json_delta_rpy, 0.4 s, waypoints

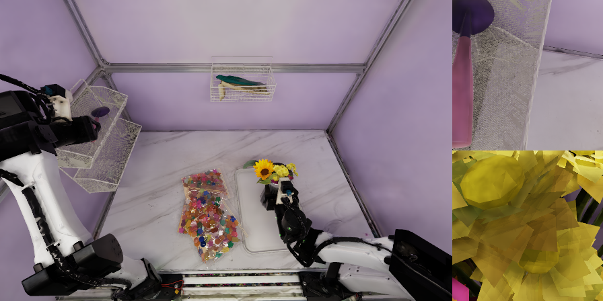R 291 -137 180, 100 2 -5, 3 -100 6, 67. L 358 456 407, 82 5 -58, 13 -99 9, 46. Camera -54 58 795, 64 -1 -77, -1 -100 1

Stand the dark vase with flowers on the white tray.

{"right": {"position": {"x": -5.0, "y": -1.5, "z": -7.5}, "rotation": {"roll": 2.0, "pitch": -1.4, "yaw": -1.5}, "grip": 0.29}, "left": {"position": {"x": -0.1, "y": -0.1, "z": 0.1}}}
